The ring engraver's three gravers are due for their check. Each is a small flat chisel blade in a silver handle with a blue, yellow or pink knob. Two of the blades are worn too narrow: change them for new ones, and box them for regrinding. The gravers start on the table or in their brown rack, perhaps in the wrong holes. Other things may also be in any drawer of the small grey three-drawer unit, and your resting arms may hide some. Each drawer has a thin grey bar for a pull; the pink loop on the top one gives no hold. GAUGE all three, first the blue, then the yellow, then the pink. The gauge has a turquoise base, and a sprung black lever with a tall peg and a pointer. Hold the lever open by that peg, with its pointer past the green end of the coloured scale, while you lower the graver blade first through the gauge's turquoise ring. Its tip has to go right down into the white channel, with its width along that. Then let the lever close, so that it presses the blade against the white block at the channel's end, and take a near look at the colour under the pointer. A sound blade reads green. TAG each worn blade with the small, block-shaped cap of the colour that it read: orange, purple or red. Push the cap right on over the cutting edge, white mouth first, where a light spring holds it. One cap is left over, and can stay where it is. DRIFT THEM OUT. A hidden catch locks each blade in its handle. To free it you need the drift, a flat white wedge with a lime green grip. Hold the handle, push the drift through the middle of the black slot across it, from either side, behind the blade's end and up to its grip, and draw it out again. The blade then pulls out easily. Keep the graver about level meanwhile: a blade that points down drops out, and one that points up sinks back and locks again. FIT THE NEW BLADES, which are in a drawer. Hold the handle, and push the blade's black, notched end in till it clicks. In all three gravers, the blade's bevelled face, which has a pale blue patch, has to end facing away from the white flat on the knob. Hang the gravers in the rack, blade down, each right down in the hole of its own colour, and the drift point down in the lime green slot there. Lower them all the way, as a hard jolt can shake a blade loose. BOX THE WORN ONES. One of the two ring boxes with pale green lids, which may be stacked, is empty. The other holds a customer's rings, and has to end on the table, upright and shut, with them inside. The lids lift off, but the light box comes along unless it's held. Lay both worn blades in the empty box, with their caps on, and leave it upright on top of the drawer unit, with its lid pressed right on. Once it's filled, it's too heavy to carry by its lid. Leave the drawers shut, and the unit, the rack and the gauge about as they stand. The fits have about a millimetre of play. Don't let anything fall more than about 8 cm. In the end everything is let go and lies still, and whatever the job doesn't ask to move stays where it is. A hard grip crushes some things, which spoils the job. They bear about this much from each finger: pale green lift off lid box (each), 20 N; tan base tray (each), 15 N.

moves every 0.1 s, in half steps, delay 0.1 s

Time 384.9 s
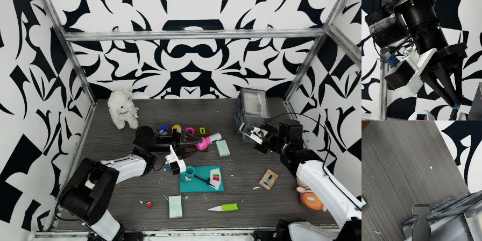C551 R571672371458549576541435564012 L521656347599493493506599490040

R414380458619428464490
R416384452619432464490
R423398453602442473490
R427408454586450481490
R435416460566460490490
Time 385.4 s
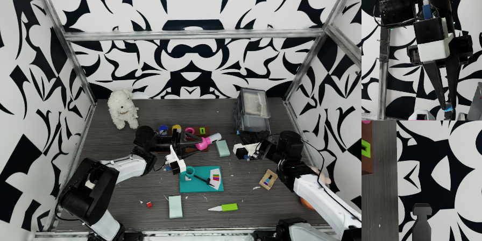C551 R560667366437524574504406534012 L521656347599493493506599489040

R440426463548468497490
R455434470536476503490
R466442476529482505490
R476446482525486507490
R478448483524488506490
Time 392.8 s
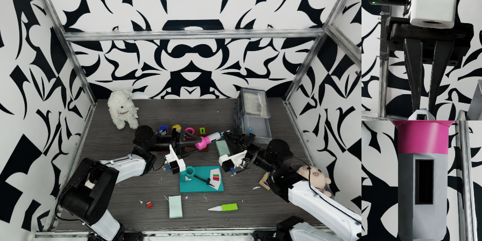C551 R543658358428507569497400508012 L521656348600493493506599490040

R475502480497484500490 L504500495
R475502480497484500490 L504500495
R475502480497484500490 L504500495
R473502479497484500490 L504500495
R475502480497484500490 L504500495
R475502480497484500490 L504500495
R476502482496482502490 L504500495
R476502482496480502490 L504500495
R475502483496476502490 L504500495
R477502484496474502490 L504500495
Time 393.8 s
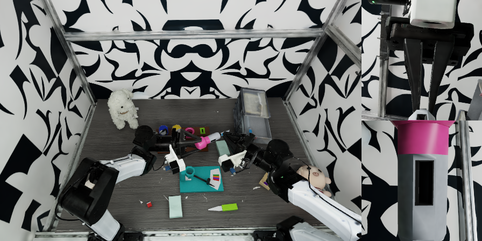C551 R543658358427507568497400508012 L521656348600493493506599489040

R483500486496476502490 L502500497
R489498491496480502490
R489496491496482502490
R489496491497484500490
R489496491497486500490
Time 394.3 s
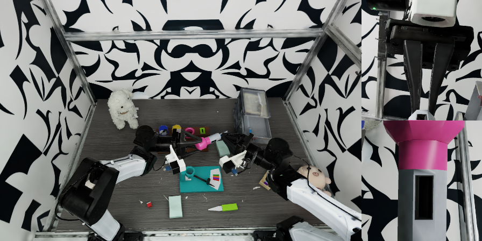C551 R541658357423507563498400508012 L521656347600493493506599488040

R489496491497488500490
R489498491497488500490
R490498490497490500490
R490500490497490500490
R490500490497492500490 L501500496
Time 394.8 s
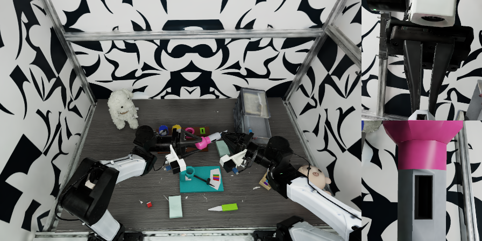C551 R541658358422507562498400509012 L521656348600493494506599488040

R490500490499492502490 L501500496
R490502490499494502490 L501502496
R490502490499494502490
R498502493498500499490
R505504496498506499490
R506502495498508499490 L501502496
R509500495501510498490
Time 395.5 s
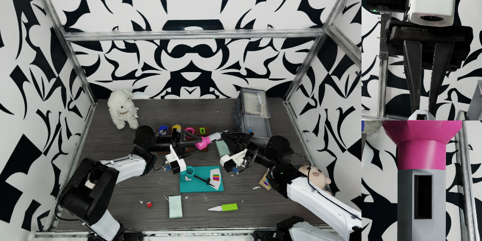C551 R541658358421508561497400509012 L521656347600493494506599489040

R508500496501510498490
R507502498501510498490
R509504502501508498490
R510504503501508498490 L499502502
R512504504501508498490 L499502502
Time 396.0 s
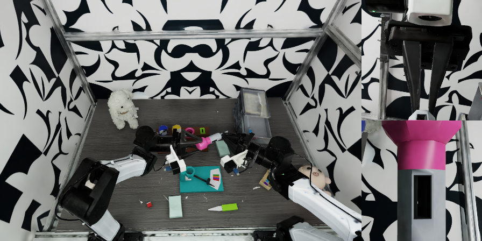C551 R542657357422508562497401510012 L521656347599493493506599490040

R515504507503508500490
R517504508501508498490
R521504509501510498490
R520504510503510500490 L498502503
R520502510503512500490 L498502503
R518502509503512500490 L498502503
R519502512503512500490
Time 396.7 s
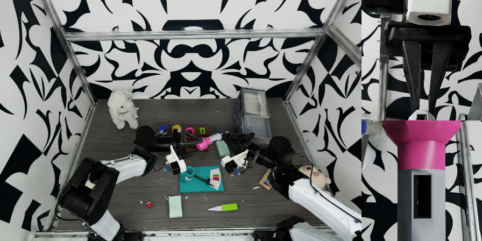C551 R542657357421509561497401510012 L522656347599493492506599490040

R519502512503512500490
R519502512503512500490
R517502511503512500490
R515502509503512500490
R515502509503510500490
R514502511503510500490
R511500511501510498490
R510500510501508498490
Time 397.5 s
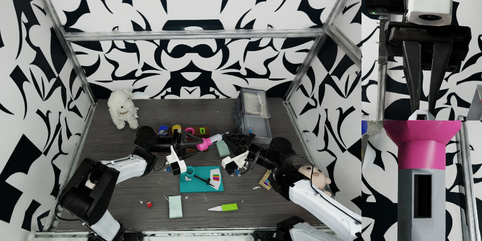C551 R542658356421508561497401510012 L522656346599493492506599489040

R508500509501508498490
R508500509501506498490
R508500509501506498490
R508500509501506498490
R507500508500506500490
R505500509500506500490
R504500508500506500490
R499500504500506500490
R495500504
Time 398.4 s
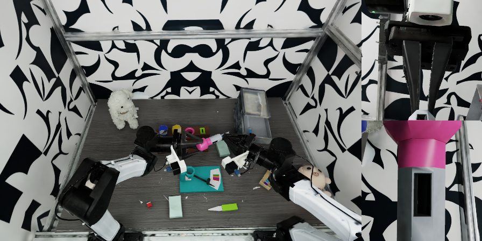C551 R543658356422508562497400509012 L522656346599493492506599489040

R494500501
R491500498
R492500497
R494500495
R494500495499496502514 L501500496
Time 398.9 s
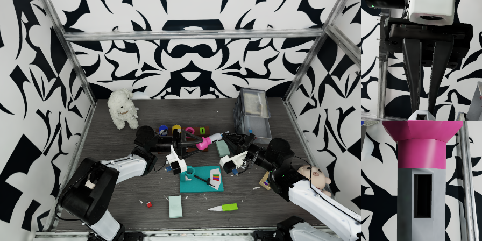C551 R542658357424508565497400509012 L522656347600493493506599489040

R494502495 L501500496
R494502495497496500517 L501500496
R489504489497492500506
R491506483496488499500 L501500498
R496508479496488499500 L500500500497498500490
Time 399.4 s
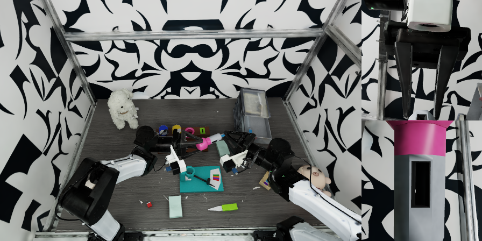C551 R543657358426508567497400508029 L522656347599493492506599489040

R513516467491490498500 L502504504490496503490
R528524458487492497500 L501508508484494505490
R533546455467502497500 L496514528460484512490
R530560455448508498500 L494518544438474518490
R507586465420518499500 L486516560418460525490
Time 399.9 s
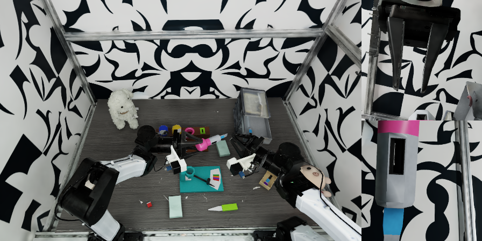C551 R550657353429509569498401511029 L522659348600496495502598478040

R492602474398530497500 L479512572405452530490
R472590481396530497500 L475506577403446534490
R469574484400530498500 L472506575401444537490
R479562488420526499500 L468512567401442539490
R480550487439518501500 L465518559403442544490
